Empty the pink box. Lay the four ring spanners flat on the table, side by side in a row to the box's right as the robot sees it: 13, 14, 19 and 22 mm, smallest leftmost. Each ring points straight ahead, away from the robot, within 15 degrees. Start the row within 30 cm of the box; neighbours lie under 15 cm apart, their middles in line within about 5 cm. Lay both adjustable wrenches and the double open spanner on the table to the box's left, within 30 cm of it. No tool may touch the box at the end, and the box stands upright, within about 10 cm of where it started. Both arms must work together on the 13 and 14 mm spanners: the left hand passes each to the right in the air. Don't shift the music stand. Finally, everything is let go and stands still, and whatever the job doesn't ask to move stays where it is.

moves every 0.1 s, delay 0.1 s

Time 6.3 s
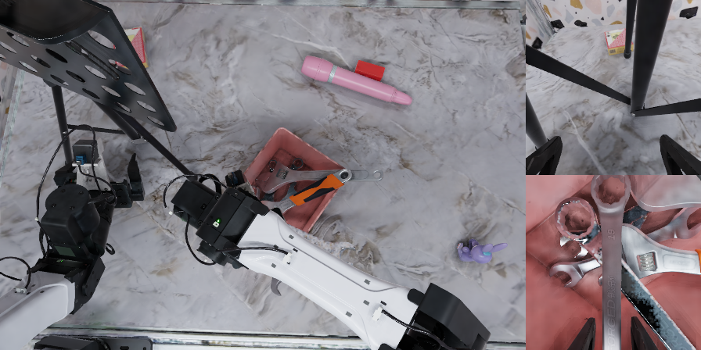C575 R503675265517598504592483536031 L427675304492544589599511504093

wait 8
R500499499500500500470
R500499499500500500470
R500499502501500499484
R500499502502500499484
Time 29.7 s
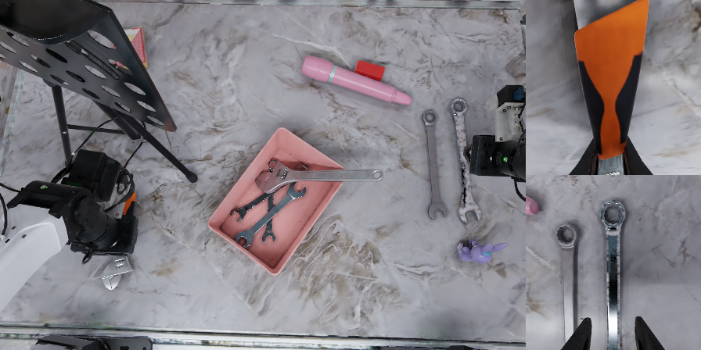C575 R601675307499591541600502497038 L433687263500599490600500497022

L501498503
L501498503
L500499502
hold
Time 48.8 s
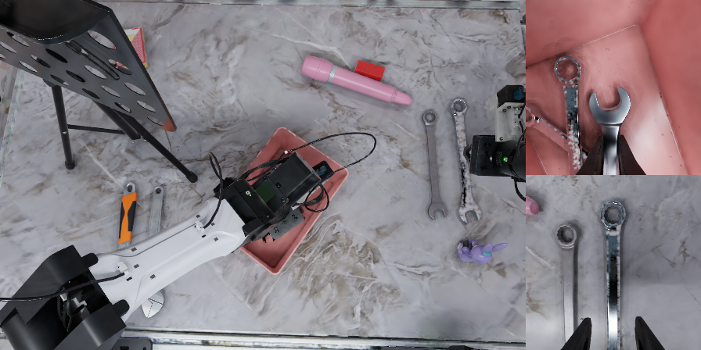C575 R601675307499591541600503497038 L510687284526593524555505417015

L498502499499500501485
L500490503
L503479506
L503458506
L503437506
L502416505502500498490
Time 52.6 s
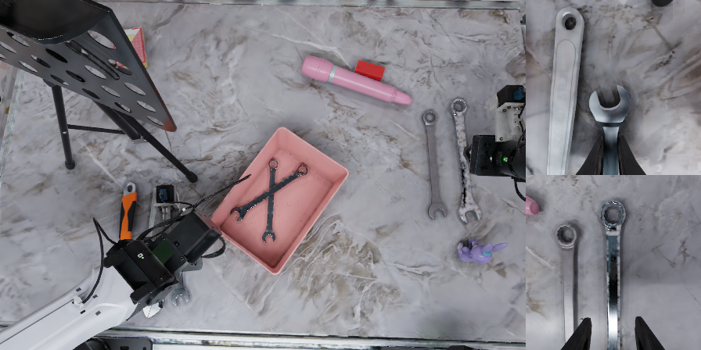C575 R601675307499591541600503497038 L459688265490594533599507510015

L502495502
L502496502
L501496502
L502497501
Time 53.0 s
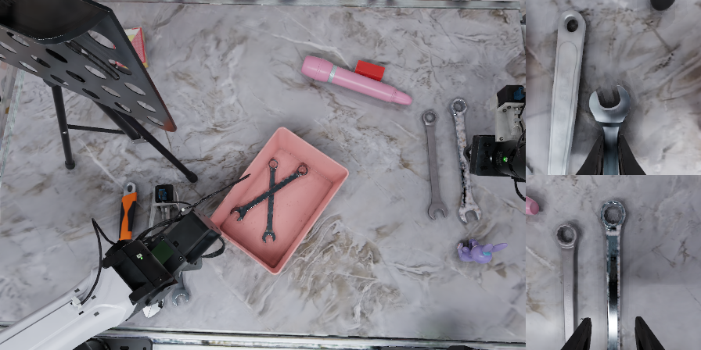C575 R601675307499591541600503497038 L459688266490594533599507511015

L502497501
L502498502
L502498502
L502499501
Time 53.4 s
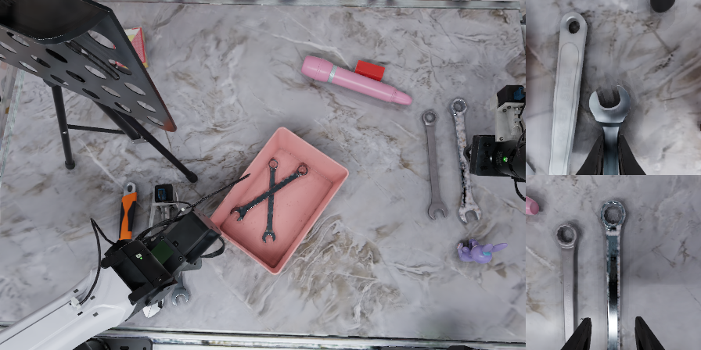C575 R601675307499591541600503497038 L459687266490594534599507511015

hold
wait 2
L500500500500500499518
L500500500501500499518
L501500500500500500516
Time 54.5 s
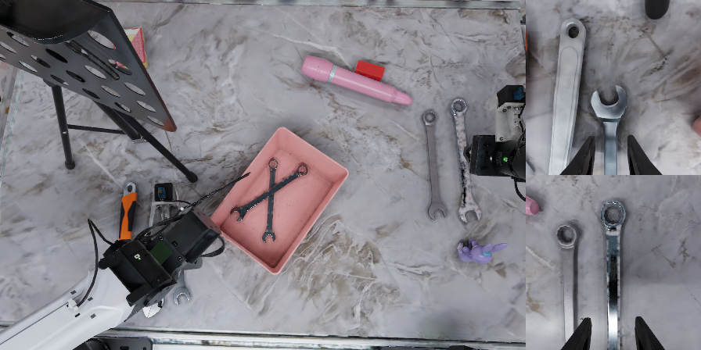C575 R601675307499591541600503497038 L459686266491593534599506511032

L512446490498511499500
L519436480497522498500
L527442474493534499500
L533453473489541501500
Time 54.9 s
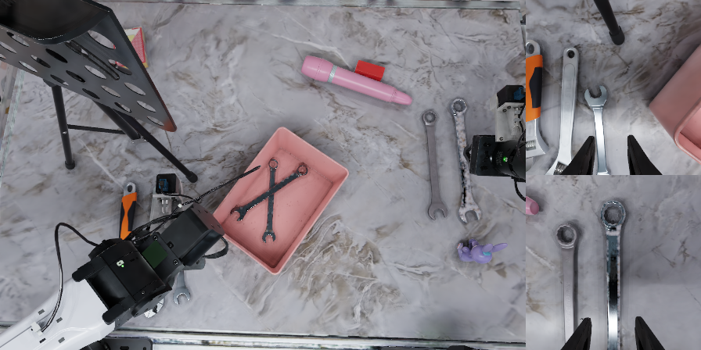C575 R601675307499591541600503497038 L467666266501592539600500496032

L542468487492538503500
L550477500497533502500
L555489519503524501500
L557496533508517499500
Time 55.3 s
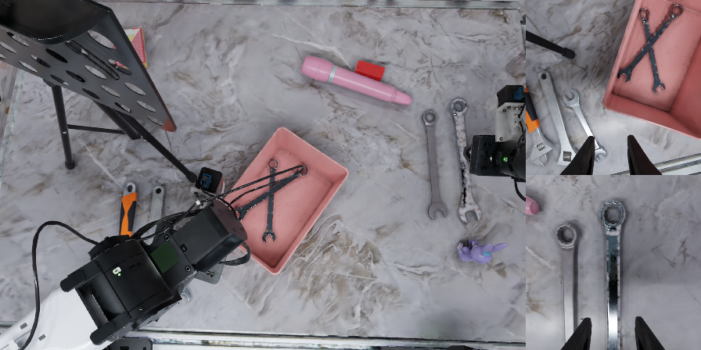C575 R601675307499591541600503497038 L481655266511593535594502465032

L559503547512513497500
L560507555515511495500
L555516556514515494500
L551524553512519494500
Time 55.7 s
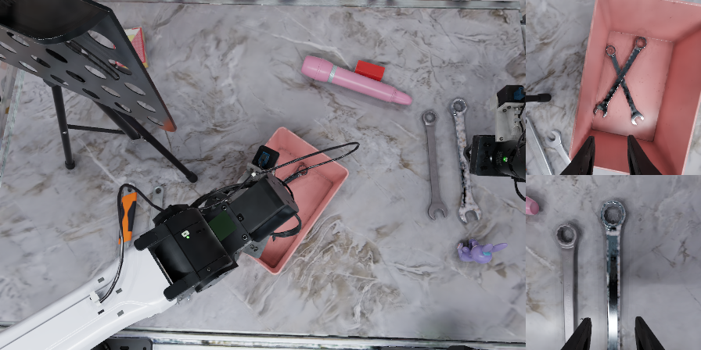C575 R601675307499591541600503497038 L498660279517589542589505454032

L540527543508521494500
L534526534505522494500
L526520522504518494500
L521518512503513494500
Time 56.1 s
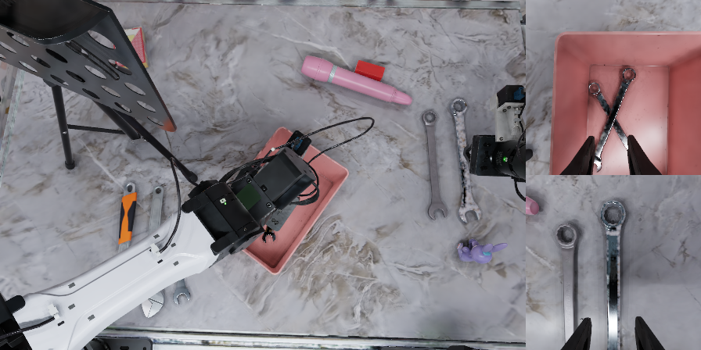C575 R601675307499591541600503497038 L506670290524587542580507440032

L515513505502509495500
L509511502500506496500
L506509501499504497500
L505508500499503497500
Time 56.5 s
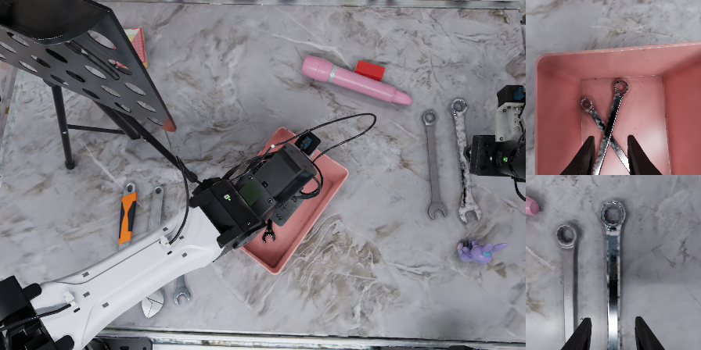C575 R601675307499591541600503497038 L509671291529585543577506436032

L503508500498502498500
L503509499498502498500
L502508499
L502505499
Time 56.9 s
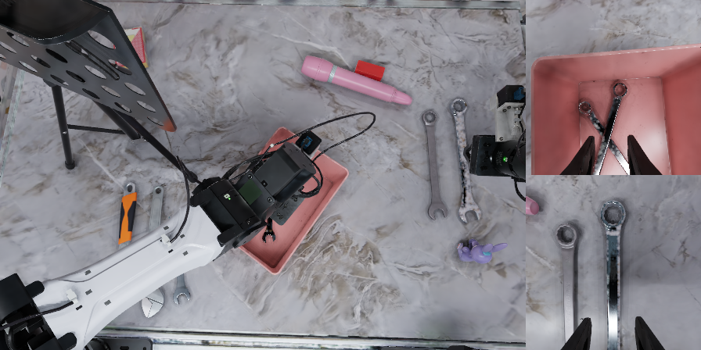C575 R601675307499591541600503497038 L509673292530585543576505436032

L501502500
hold
hold
hold
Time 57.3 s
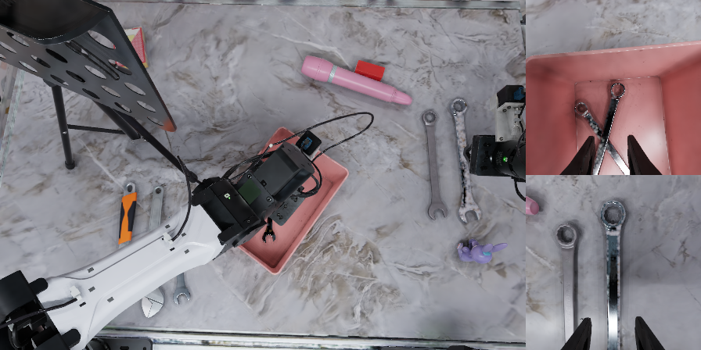C575 R601675307499591541600503497038 L510673292531585542576504435032

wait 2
L506511508
L513522516
L514529517
L513525515
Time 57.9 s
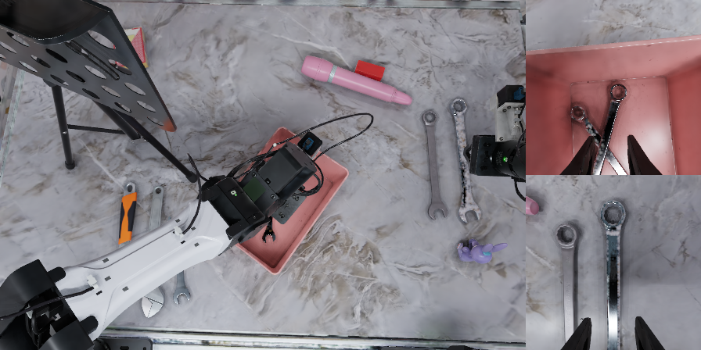C575 R601675307499591541600503497038 L510682293528587539576505435032

L511511511503500496500
L510504509504500495500
L506505506503500497500
L503508503
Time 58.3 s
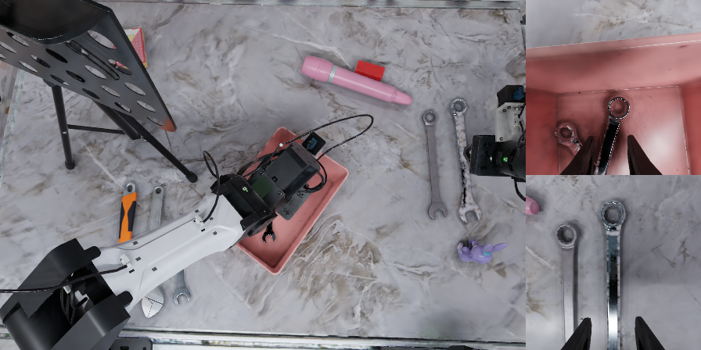C575 R601675307499591541600503497038 L513686295531586541576504435032

L502508502
L502506502
L502503502
L501503501
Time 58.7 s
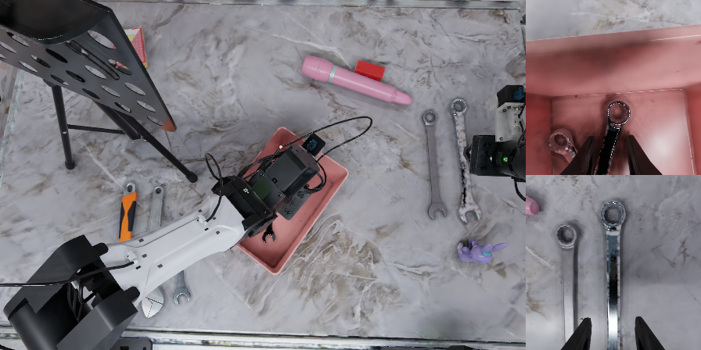C575 R601675307499591541600503497038 L514687296531585542576504435032

L500503500
L499503499
L499503499
L499503499
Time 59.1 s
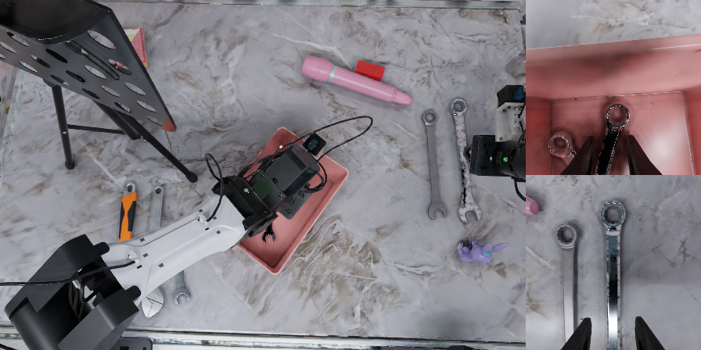C575 R601675307499591541600503497038 L514687296532585542576504435032

L499503499
L499503498
L499503498
L499503498
L499503498
L499503498
L499503498
L499503498
L499503498
L499502499
L499502499
L499502499
L499502499
L499502499
L499502499
L499502499499500500467
L499502499499500500467
L498502498499499501485
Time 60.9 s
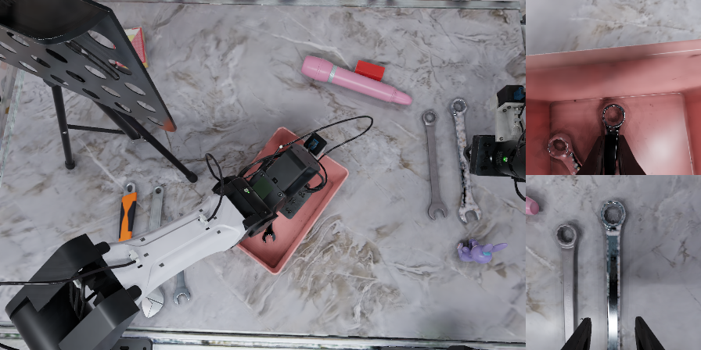C575 R601675307499591541600503497038 L514687296532585542576504435013

L498502499499499501488
L498502498499499501488
L498502498499500501488
L498502498
L498501499
L502489497
L506476496
R480495495501499511500 L508453496
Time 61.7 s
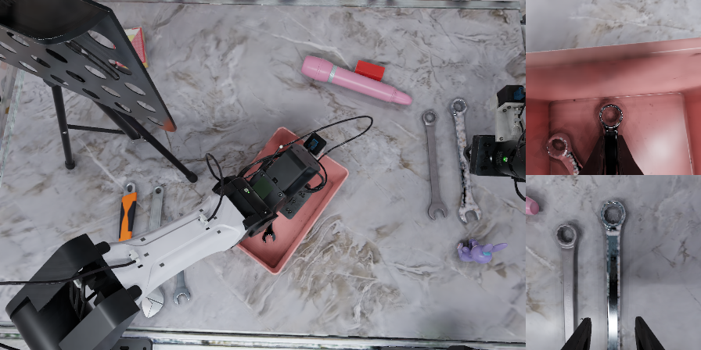C575 R601675307499591541600503497038 L513687296531586541576504435013

R459490490503498522500 L510430498
R434482482505497535500 L515407501504500496490
R417477477506496544500 L516390502507499493490
R407473475506495550500 L511397498504494481490
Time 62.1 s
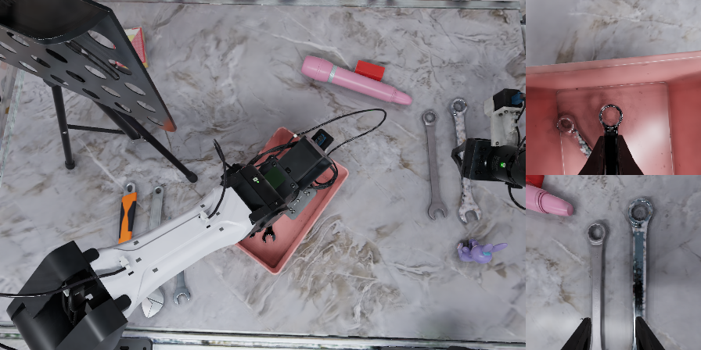C575 R587671303477586546597526500038 L515675294526590535575504434013

R405471476507495554500 L506411494500490470490
R409467473508496556500 L503430489495486459490
R412461470509496557500 L506441490492484453490
R419453464503492556500 L511442495492482447490
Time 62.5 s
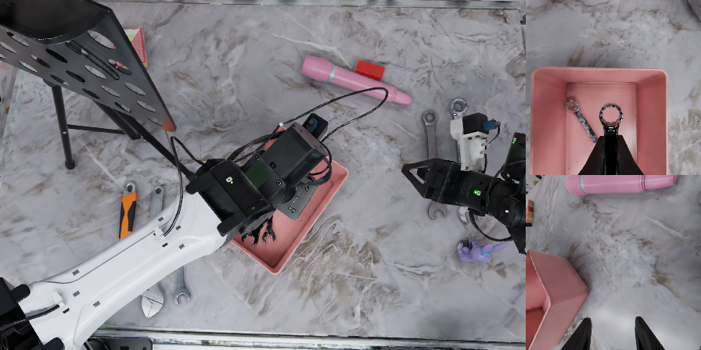C575 R559667293438561550572570504038 L512663288539587531582482446013

R425446461498488553500 L520435498494482443490
R435443456492484549500 L523429500497482440490
R442446448488481546500 L524424502498482438490
R454452450488482539500 L523424504499482437490
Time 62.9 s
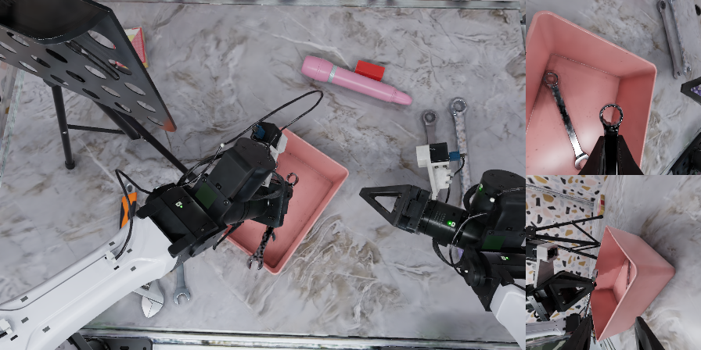C575 R537655280411525539529596505038 L511662282563572529578443473013

R464456456490483533500 L522422506499481437490
R472461471495488523500 L520424507500481437490
R476467481499492516500 L518422508501481436490
R484476490502496509500 L517425509504484441490
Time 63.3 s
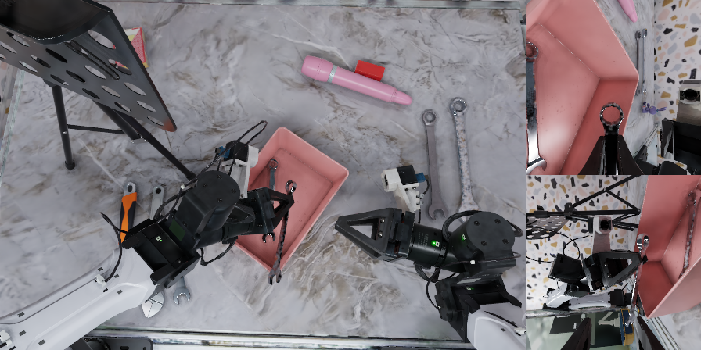C575 R526647268403504524503600496038 L512663280579548538552414502013

R493485496503499505500 L516428510507486446490
R499492501502502503500 L513431511510490458490
R500496501 L509430510512493469490
L507427510515496475490
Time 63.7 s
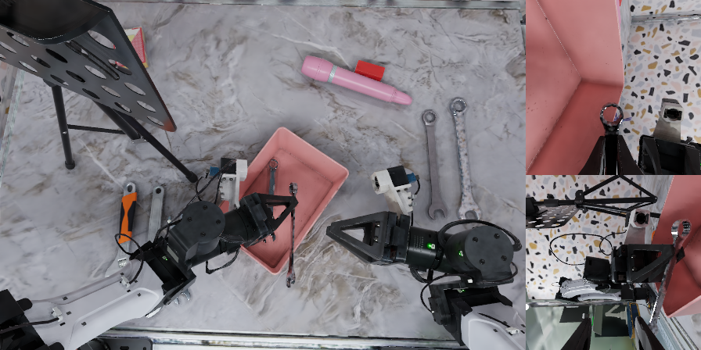C575 R524644267402499522499600498038 L515662280585529545525404514013

L506432508516498480490
L506439506515499483490
L505444504514499485490
L505448504513499487490
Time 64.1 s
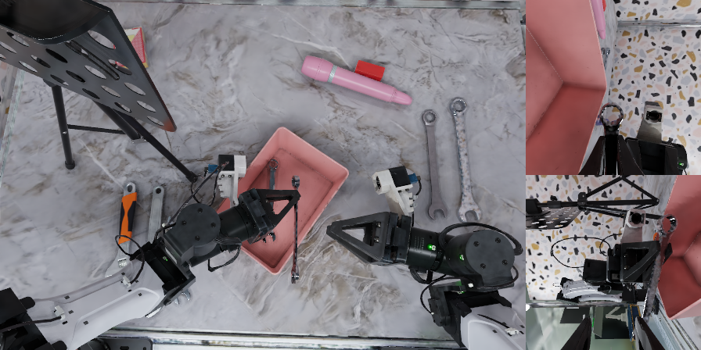C575 R524643267403498523498600499038 L515657281586521547518402511013

L504454503512499488490
R500502500 L503466503509500491490
L502480503506500495490
L501492501503500498490
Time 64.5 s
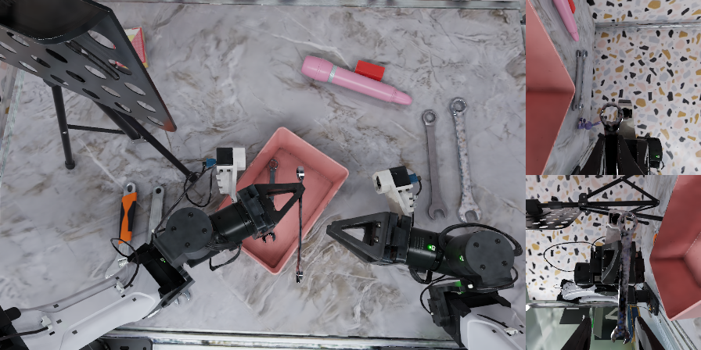C575 R524643267403498524498600499038 L517646282587508549508400502013

L501497501
hold
hold
L500502500
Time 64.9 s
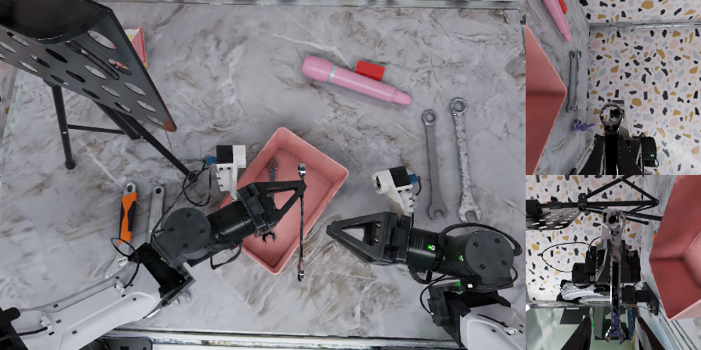C575 R524643267403498524498600499038 L517645282587506549507400501013

L500502500
L500502500
L500502500
L500502500
L500502500
L500502500
L500502500
L500502500
L500502500
L500502500
R486502502500503500495 L500502500
R472503505501506501495 L500502500
R468503507501507501495
R474500513502509501500
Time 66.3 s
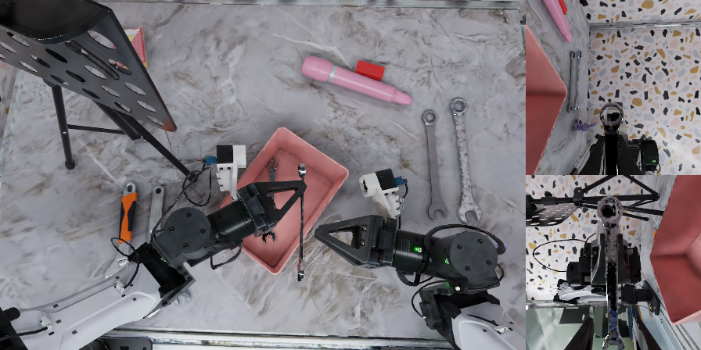C575 R516646265402500521499600496034 L517645282587507549507400501013

R484495516504509501500
R487491515505508502500
R493490513505506502500
R497490510505505502500
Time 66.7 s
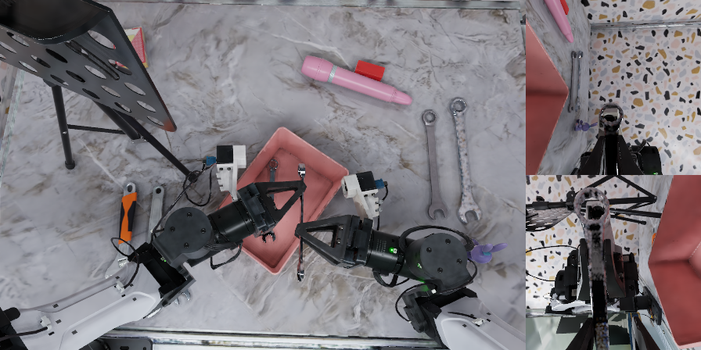C575 R512647267404500527499600496033 L517645282587507549508400501013

R499490509505503502500
R499490507504502502500
R499491506504502501500
R499490506504502501500
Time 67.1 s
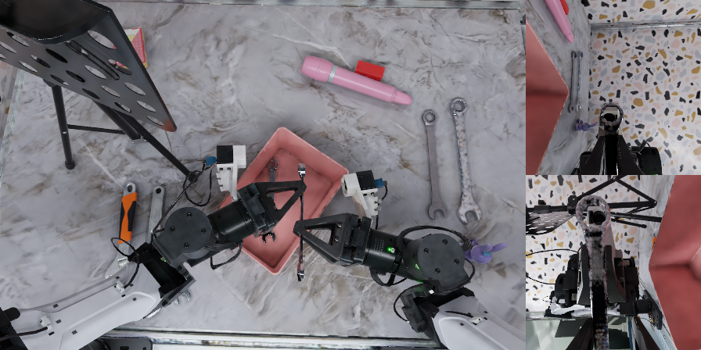C575 R512647268404500528498600496033 L517645282587507549508400501013

R499491505504501501500
R499494502
R500497500
R500498500
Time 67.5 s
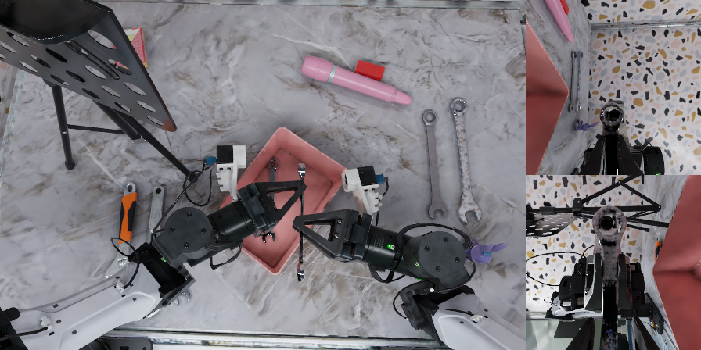C575 R512645270404498529498600499033 L517645282587507549508400501013

R500498499
hold
hold
hold
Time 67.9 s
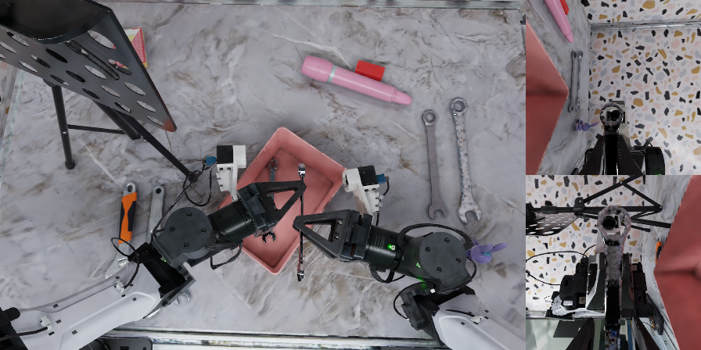C575 R512645270404498529498600500033 L517645282587507549508400501013

hold
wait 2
R500501500499500500468
R500501500499500500468
R500501500499500500487
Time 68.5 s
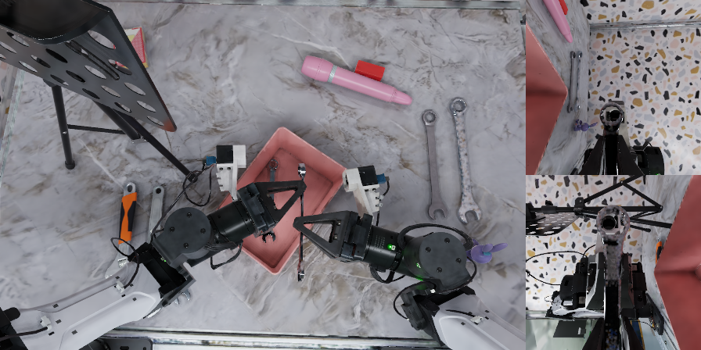C575 R512645270404498529498600500013 L517645282587507549507400501013

R500501500499500500488
R500501500499500500488
R500501500499500500488
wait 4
L500501500499500500522
L500501500499500500522
L500501500499500500518
L500502500
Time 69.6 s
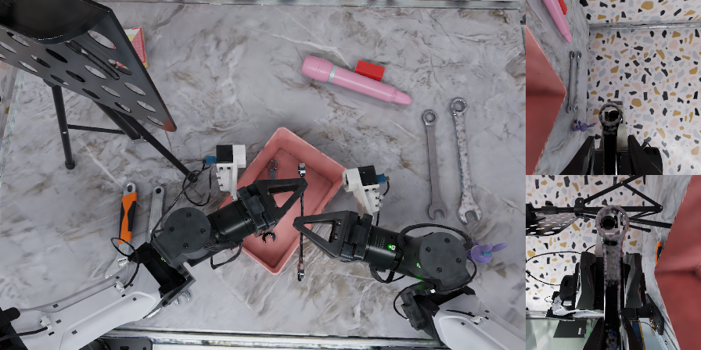C575 R512645270404498530498600500014 L517644283587506550506400501033

L499503500
L499503500
R518502506503503496490 L499503500
R537503511505506493490 L499502500
R552506527513514481490 L499503500
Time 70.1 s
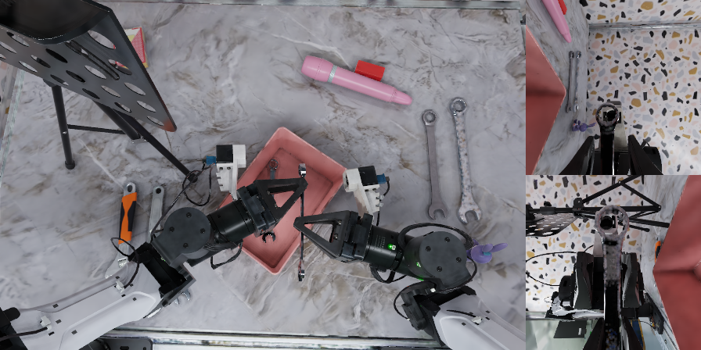C575 R515645272405499532500600500014 L517644283587506550506400501033

R556511536520519471490 L499502500
R553524540522522462490 L491507496501502510500
R553534543522525458490 L483512491502504520500
R553545540510518453490 L482518490503508533500
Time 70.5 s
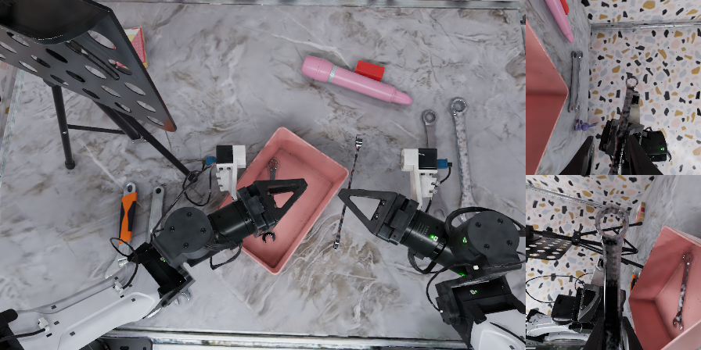C575 R533645284418514556529594518014 L516645282587511549512401500033

R553545537500512449490 L482527492504510544500
R552540533490504446490 L486540493502512553500
R550546523481498445490 L485552490500513559500
R551558512472496444490 L480558486496514561500
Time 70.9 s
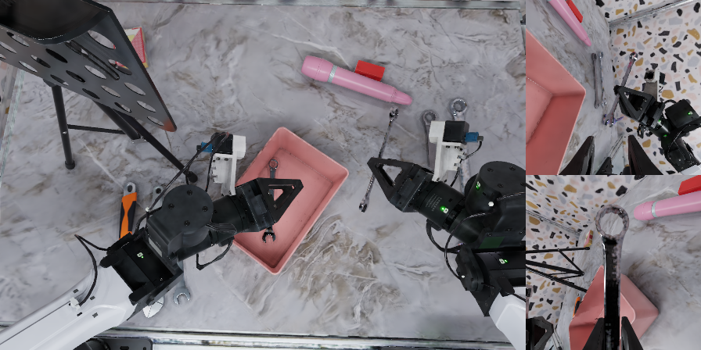C575 R548653299441550564571570511014 L513645282581538544547413488033

R553564503468496444490 L476560484493514560505
R554564497467496445490 L474562482489514560506
R554559495467496446490 L470560480486513559500
R545552493474496458490 L468554480485512558500
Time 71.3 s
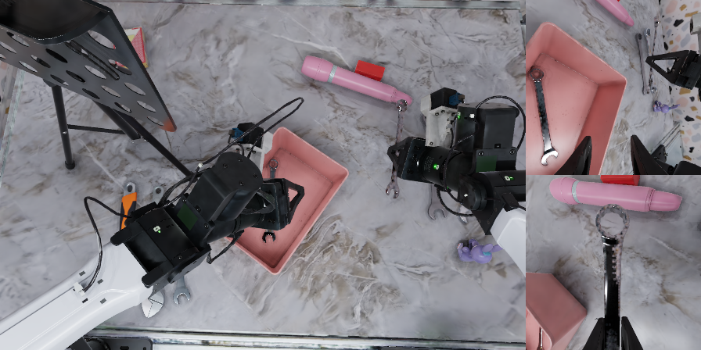C575 R562671306477588541596527496014 L512655281558575534582446481039

R539545491481497470490 L465548479485512556500
R530535488489498482490 L465543479487511551500
R519526491494498490490 L464539479488509546500
R511520493496499495490 L466536482491506534500
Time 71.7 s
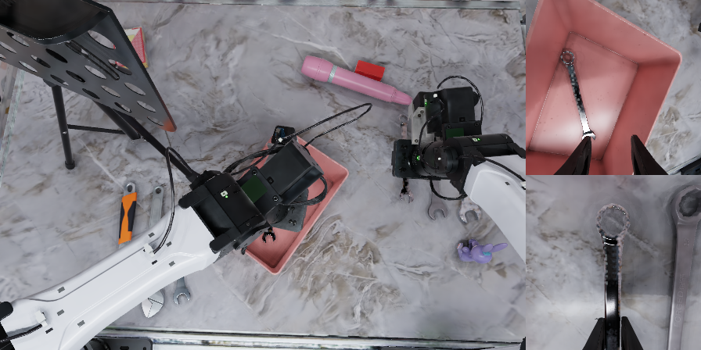C575 R569682305496596528600505497014 L509665279523595522595483474039

R508520494497499497490 L470533486494503523500
R507515495497500498490 L474523490496502515500
R506511494497500498490 L480518492497501511500
R506507494497500498490 L484514493497500509500
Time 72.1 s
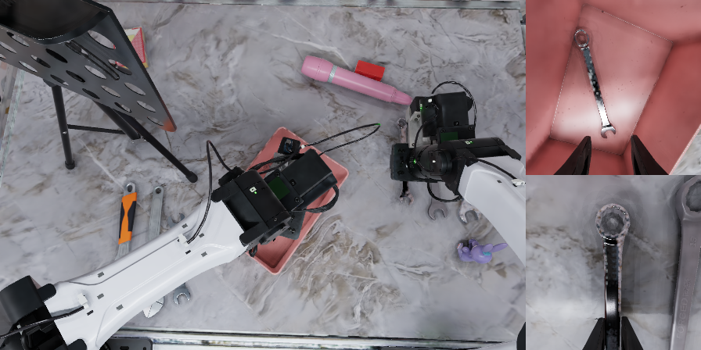C575 R569686305497596528600504497014 L506670277511598519596494471039

R506507493497500498490 L485513493497500508500
R505507493497500499490 L485513493497500508500
R505507492496500499490 L485513493497500508500
R505506493497500499490 L488511494497500507500
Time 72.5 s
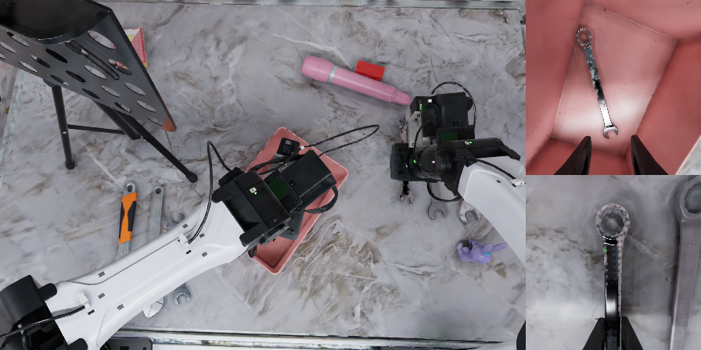C575 R570686304498596527600503497014 L504671276509598519596497471039

R504504494 L491508496498500505500
R503503495 L495505498498500503500
R501501497 L497503498
hold
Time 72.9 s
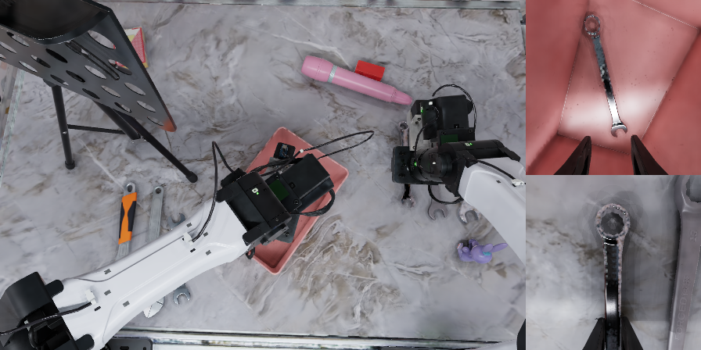C575 R571687303498597526600502497013 L502673275505598517596500471039

hold
hold
hold
hold
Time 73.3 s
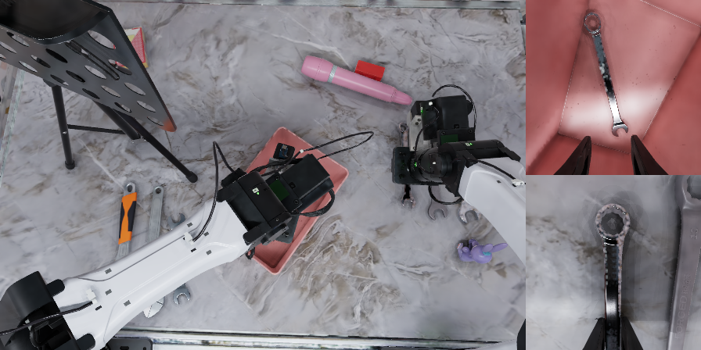C575 R571687303499597525600502497013 L502673275505598517596501471039

hold
R500500501500500500519 L502513506500500500496
R500500501500500500519 L503527511
R500485501500500500516 L504534511
R500471501 L503534510
R500461502 L504522510501499497500
